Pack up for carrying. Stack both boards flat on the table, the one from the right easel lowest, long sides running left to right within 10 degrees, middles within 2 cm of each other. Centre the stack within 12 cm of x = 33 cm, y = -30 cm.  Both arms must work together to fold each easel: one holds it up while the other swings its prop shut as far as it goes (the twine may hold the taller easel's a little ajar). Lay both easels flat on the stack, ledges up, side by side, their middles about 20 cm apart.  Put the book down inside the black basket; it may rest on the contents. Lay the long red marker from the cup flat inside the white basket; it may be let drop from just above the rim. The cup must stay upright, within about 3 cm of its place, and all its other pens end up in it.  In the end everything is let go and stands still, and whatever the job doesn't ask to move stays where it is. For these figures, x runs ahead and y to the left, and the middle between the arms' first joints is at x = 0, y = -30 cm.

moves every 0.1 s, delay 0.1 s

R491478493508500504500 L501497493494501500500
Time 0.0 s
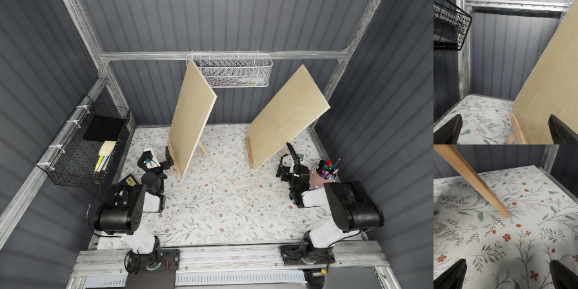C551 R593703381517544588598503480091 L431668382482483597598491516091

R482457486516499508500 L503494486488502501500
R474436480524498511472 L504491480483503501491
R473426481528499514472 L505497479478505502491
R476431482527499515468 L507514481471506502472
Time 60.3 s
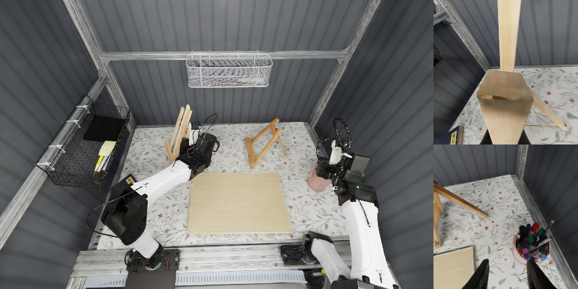C551 R609658357520558579597500475040 L464658388451528583585538537011

L501502500
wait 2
R485500504504495500500 L500490500
R470500507507490500500 L500478500
R462500509509488500500 L500470500
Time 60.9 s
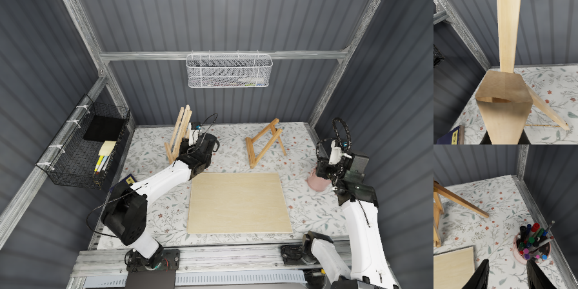C551 R607658357518557580598501478040 L464658387451529582584539537011

R460498510510487501500 L504465502501505498490
R461496512511488501500 L505461502503509497490
R464496511511489501500 L506459502505511497490
R463495511512489502492 L508457502507515497490
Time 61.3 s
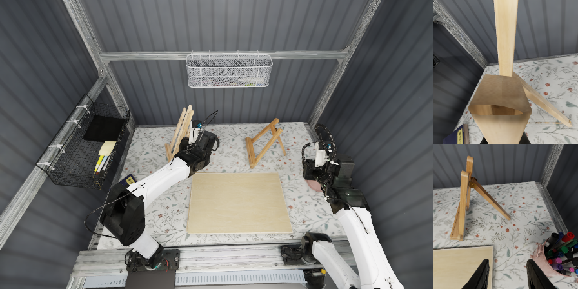C551 R593659359502551586600502496040 L466657386456536583586543527011

R462493511513489502492 L508455504509516496490
R462492512513489502500 L507454504511516495490
R461491512513489503486 L509453506512516494490
R461491512513489503486 L511451507514517493490
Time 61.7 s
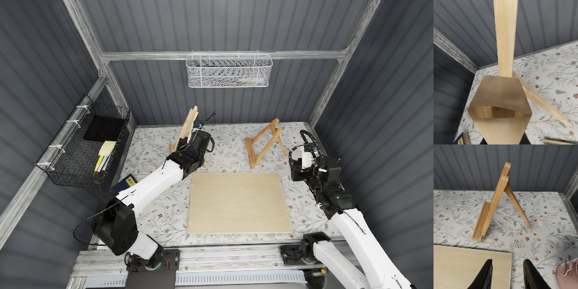C551 R579660361487543589599503512029 L467656385471542586589546508011

R459491512513489504492 L512449508515517493490
R458491511513489504489 L513447508516517492490
R457492511513490504490 L513445508517517491490
R457491510514490504500 L514444508518518491490
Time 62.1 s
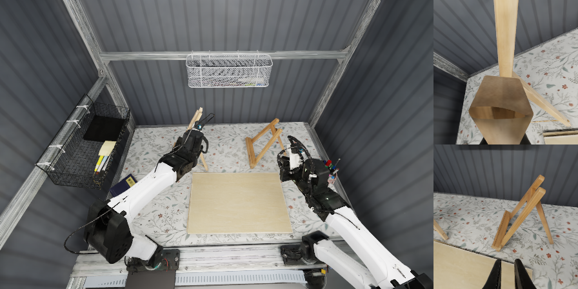C551 R565660363472533590596504528011 L469655384485545588588547491011

R469489509512493504500 L512444509519513490490
R470488509512494504492 L512443509519513490490
R466485508513493505492 L512442507519514491490
R457488507513491505500 L510441506519516492490
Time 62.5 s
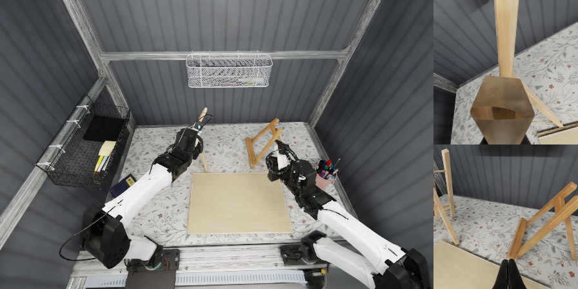C551 R553661365462526589592504538000 L472654384500546589587543477011

R468492505510493503500 L508442506519513493490
R469490505512494503500 L509441506520513493490
R466487505513494504500 L509440505520514494490
R457490505513492504500 L509439504520516494490
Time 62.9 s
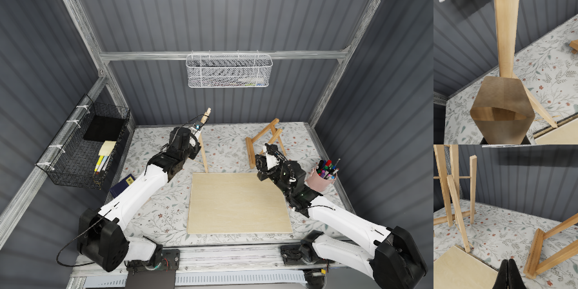C551 R541661367453519586588503548000 L474653384515547587584540464011

R467492504511494504500 L506440504520512494490
R468487504513494505500 L507439504520513494490
R465483504514494506500 L508437504521514494490
R457485504515493506500 L508434504521515494490
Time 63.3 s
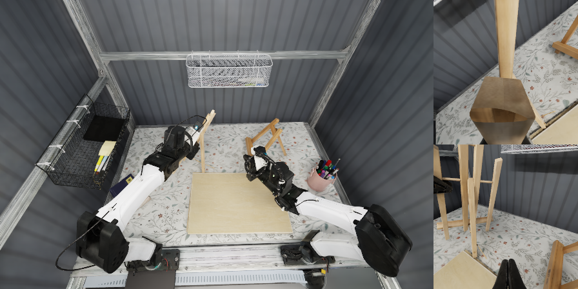C551 R529663368445512582583501556000 L476652383528548583579538452011

R466483503513495506500 L506434505521512494490
R468476504515496508500 L508433505522512494490
R471472504515496509500 L508431505522512494490
R469477504514496508500 L508431505522512494490
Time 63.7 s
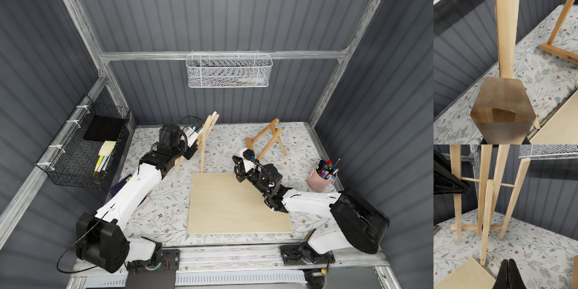C551 R517664368438504578578499562000 L477652382539548579573536442011

R473482502512496506500 L507431507523511494490
R477482501511497506500 L506431509523509494490
R481482500510497505500 L505432510523507494490
R487484500508498504500 L507431510524511494490
